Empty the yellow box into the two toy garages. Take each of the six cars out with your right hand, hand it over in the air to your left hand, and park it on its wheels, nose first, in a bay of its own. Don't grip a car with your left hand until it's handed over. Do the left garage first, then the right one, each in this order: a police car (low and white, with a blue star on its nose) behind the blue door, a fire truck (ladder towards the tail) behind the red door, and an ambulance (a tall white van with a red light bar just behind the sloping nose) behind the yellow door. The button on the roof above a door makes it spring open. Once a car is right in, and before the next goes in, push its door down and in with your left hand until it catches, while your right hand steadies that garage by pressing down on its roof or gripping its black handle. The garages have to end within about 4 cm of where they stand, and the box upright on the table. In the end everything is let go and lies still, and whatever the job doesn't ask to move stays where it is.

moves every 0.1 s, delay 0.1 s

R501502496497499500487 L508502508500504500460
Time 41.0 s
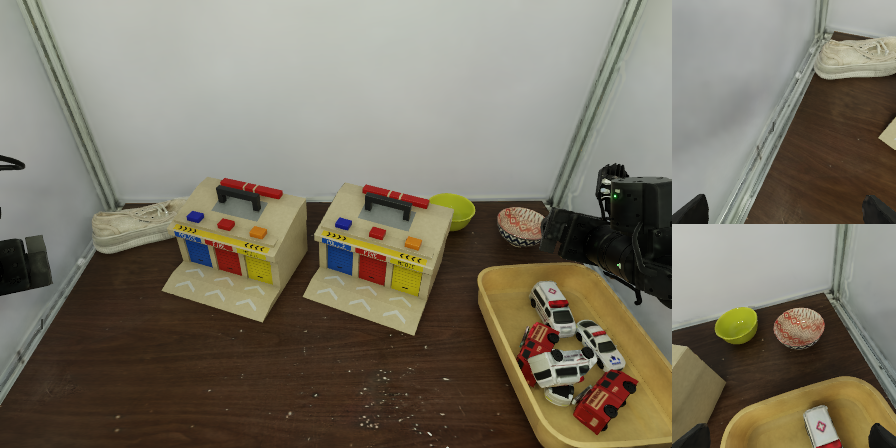C539 R594610384509548587597515482088 L382607357461560570590509542089

R501505491494498500487 L515505516500508499460
R502506488491497499491 L522506524500511499460
R502504486490496499500 L526507530500514498460
R504500484489496499500 L531505535502516498460
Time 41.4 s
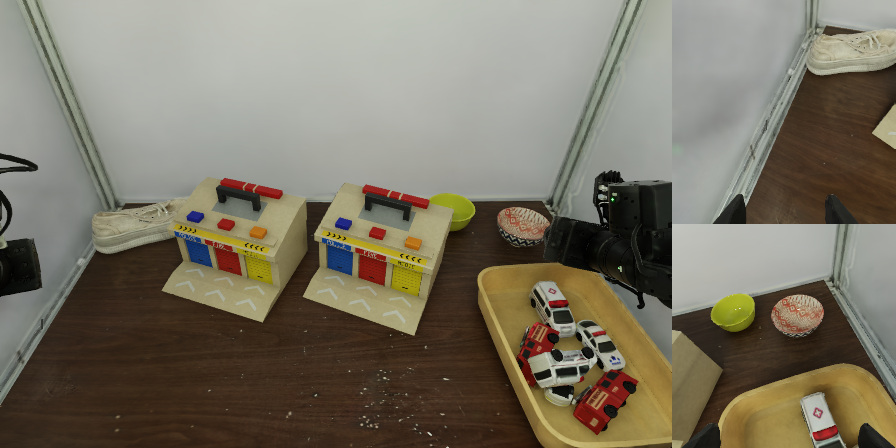C539 R594614382508554584598513482076 L385609360466563570592509537036

R504497483489495499500 L533503538503518498473
R503497482488495499500 L536501540504519498493
R503500480487494499500 L537499541505520498500
R502502479486494499500 L538498542506520497500
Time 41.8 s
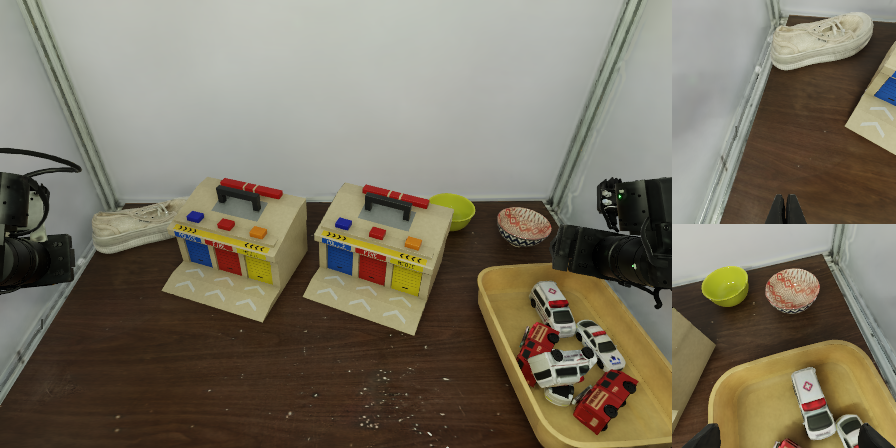C539 R596616378506564576598510483076 L393615369478567571597508523000

R503503479486493499500 L539495543506520497500
R503503479486493499500 L540492544507521497500
R502503479486493498500 L541489545508521497500
R502503479486493498500 L541484547509521496500
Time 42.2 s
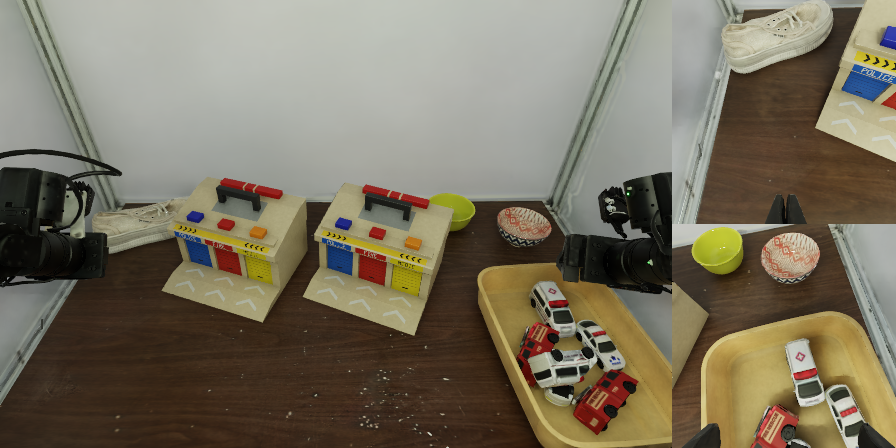C539 R597619371504576565599507487076 L404622380494570571600505504000

R501504479485493498500 L541482547510521496500
R503506479484493499500 L542483548509522496500
R503506479484493499500 L543484546509522496500
R502506479484493499500 L542483547509521496500
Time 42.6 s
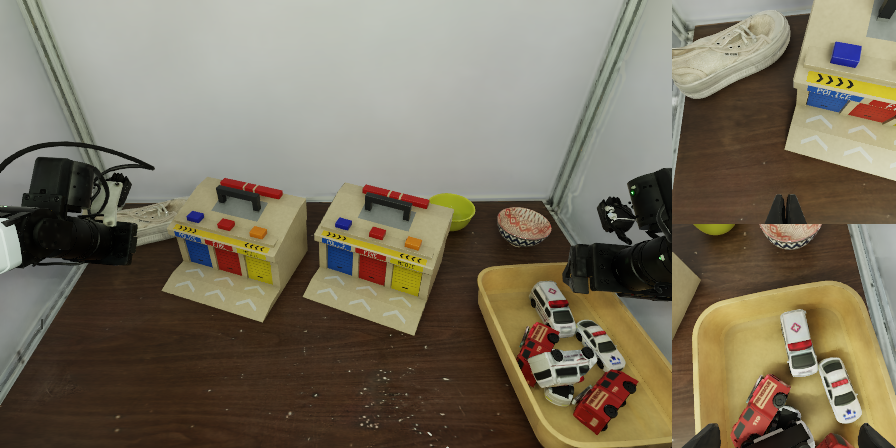C539 R598621366502584554600504491076 L413625392508570571599502487000

R502505478485493499500 L542482547509520496500
R501504479486493499500 L539481546509518496500
R502502483489495499500 L532480537509514497500
R501501486490495500500 L527479533508510497500
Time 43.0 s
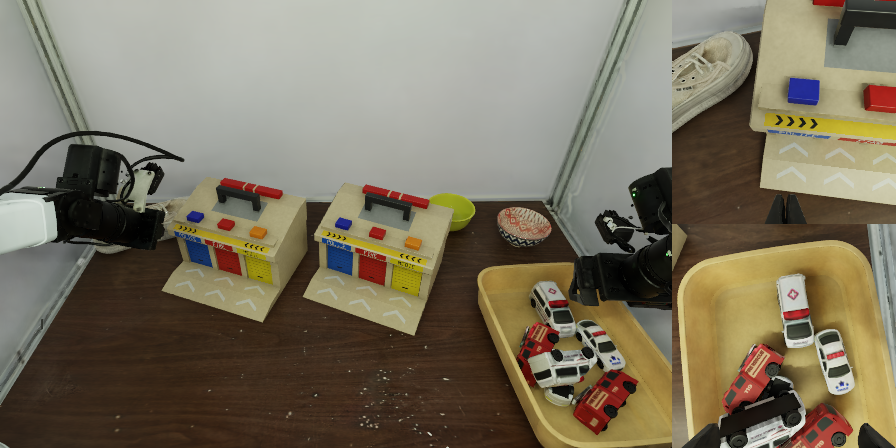C539 R599624360501591541600501495076 L421626403520569569596499473000

R501500488492496500500 L522477529508507498500
R501499490493496500500 L520476530508506498500
R501498491494496500500 L518479526507505499500
R501497493495497500500 L516481522506504499500
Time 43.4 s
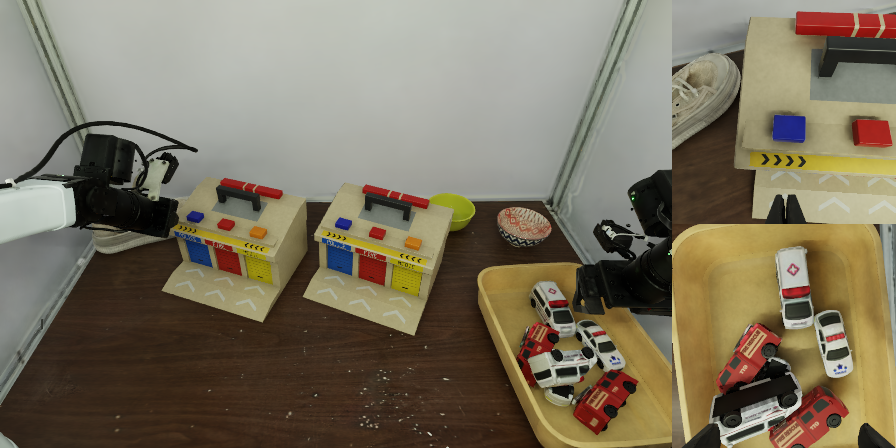C539 R600626357501594535600500497076 L424625409523568570595499470000

R501497494496497500500 L515481520506504499500
R500496495496498500500 L514482518505504499500
R500496495497498501500 L513483516505503499500
R500496496497498501500 L513484515504503499500
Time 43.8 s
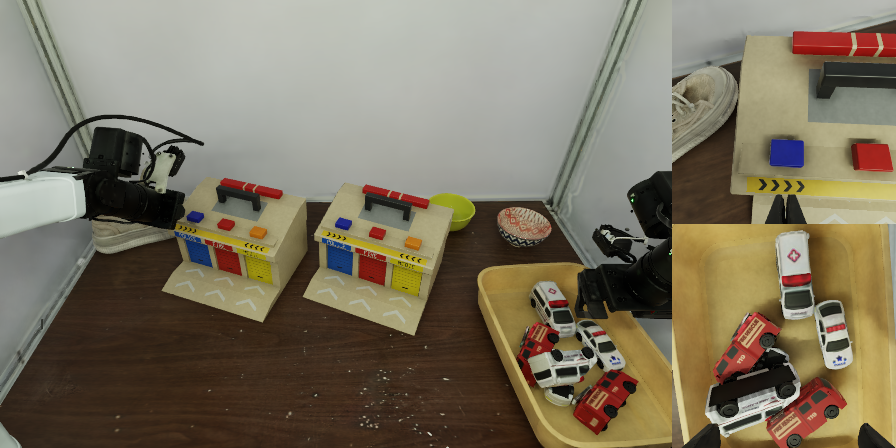C539 R600626356501595531600500499076 L426624413523567570595499469000

R501496496497498501500 L513485514504503499500
R500496497497498500500 L511485512504503499500
R500495498 L510486509504503499500
R500495499 L509486506504503499500
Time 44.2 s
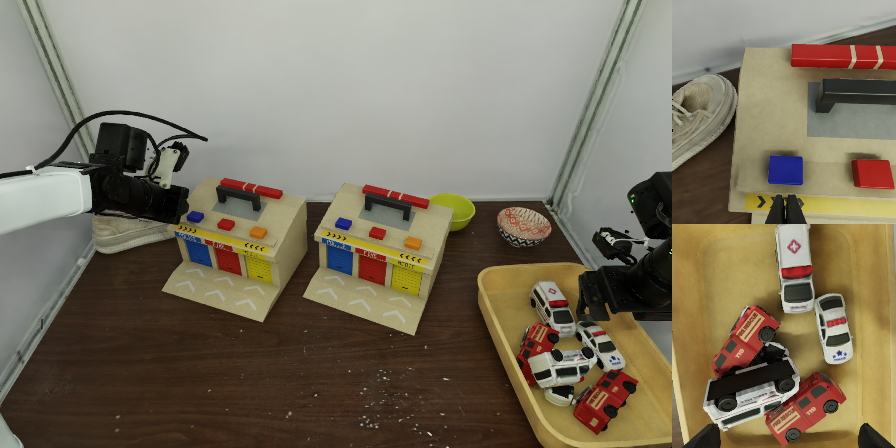C539 R600627355500596528600500500076 L427624416524567570595499469000

R500494499 L509485506504503499500
R500494500 L509486506504503499500
R500495500 L509486506504503499500
R500498500 L508487505503503499500
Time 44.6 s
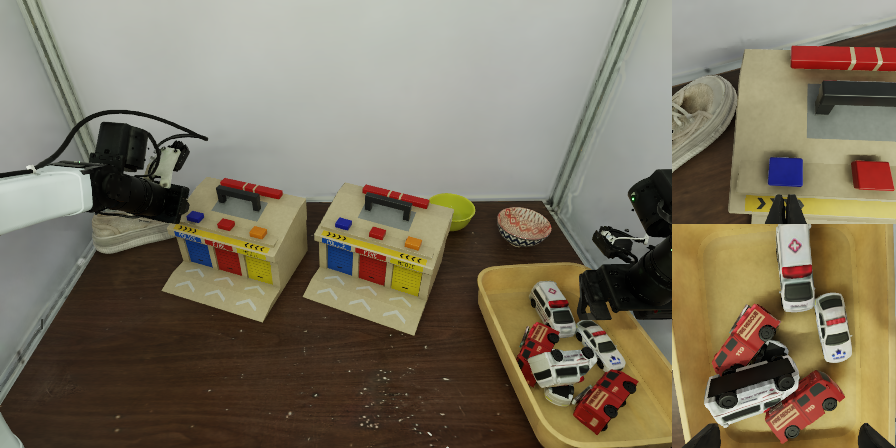C539 R600626355500596528600499501076 L427623417524566571595499468000

L507491503502502499500
L503497501
hold
L500503499
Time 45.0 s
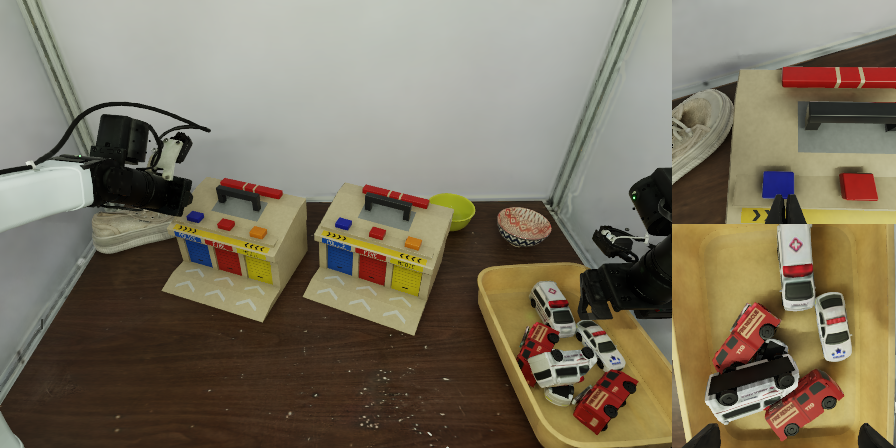C539 R600626354500596527600500501076 L429620418526564572594499466000

L499502499
L499502499
L499502499
L499502499
L499502499
L499502499
L499502499
L499502499
R506511507497498497478 L499513506500501500500
R513523513493495494479 L498524512501502499500
R515525515493495494486 L497526514
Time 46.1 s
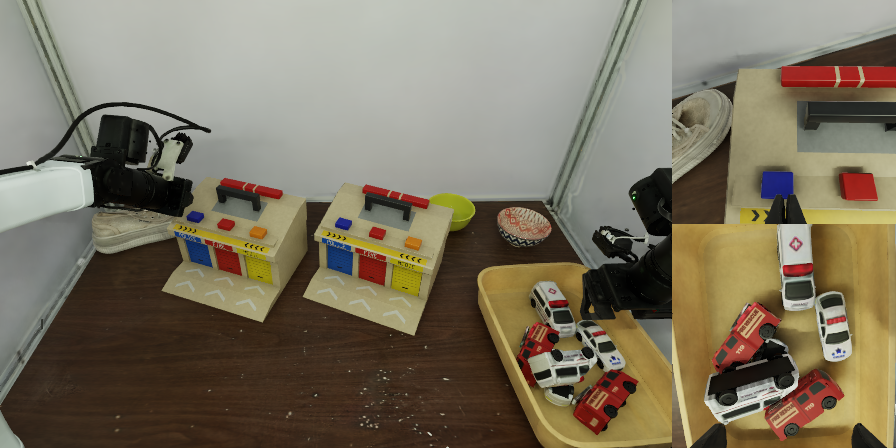C539 R601627355500597526600499502062 L429621418527564572594499466000

R518529518492493492500 L496524510
R520530519492492490500 L496516506
R518525516493492490500 L495506505504500499500
R521529517492492489500 L495506505504499500500
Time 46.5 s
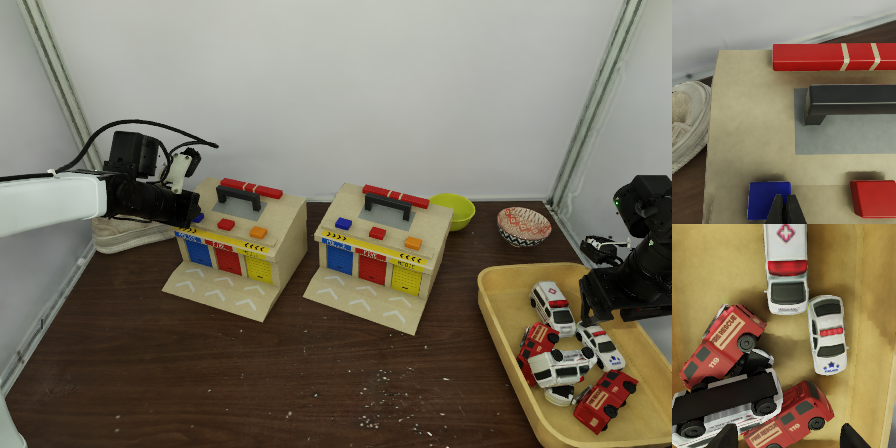C539 R604636360504599515600495507055 L430629420529565570593498464000

R523529519492492488500 L494509505503499500500
R521523518494493489500 L494510504
R521528517494493490500 L493513502
R520529515496494491500 L493515501
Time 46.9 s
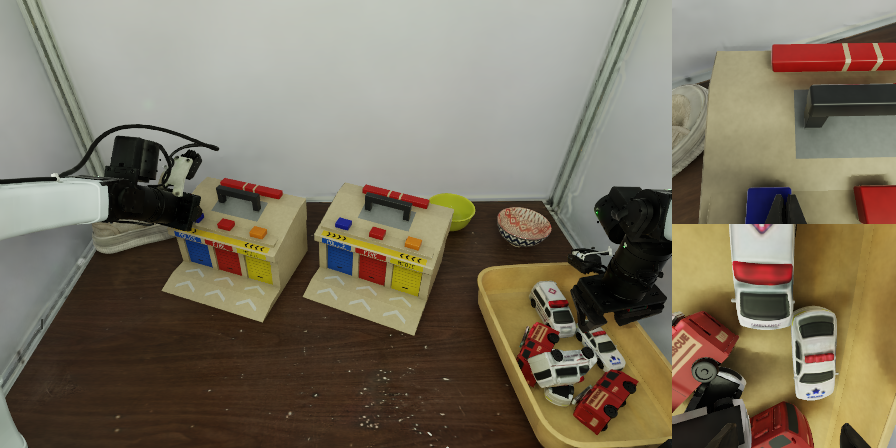C539 R609647365511599505598489515055 L431630421529563572593498463000

R518524512497495492500 L493516499
R515526508498496493500 L492516498
R511524504499497495500 L492516497
R509524500500498496500 L492516496497499501500
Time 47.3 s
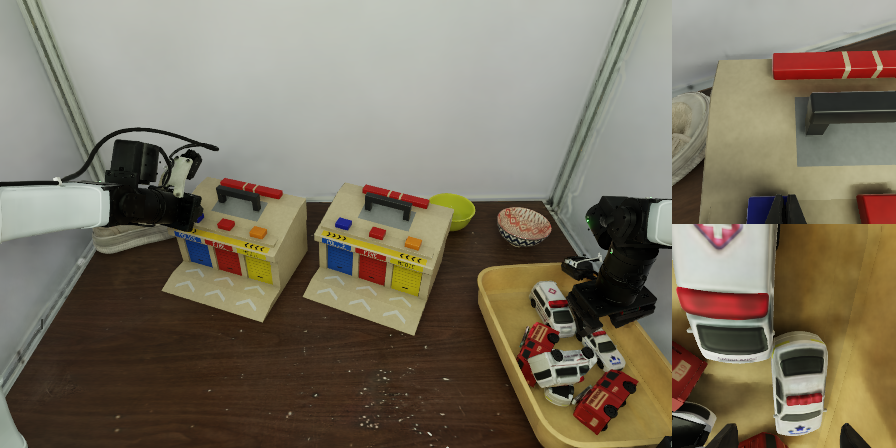C539 R613653369514599503597485519055 L431630421530561574593499463000

R508525495498499497500 L492516496497499501500
R507522492497499497500 L492516496496498501500
R506518493497499497500 L492515495496498501500
R506517492498500497500 L492515495495498501500
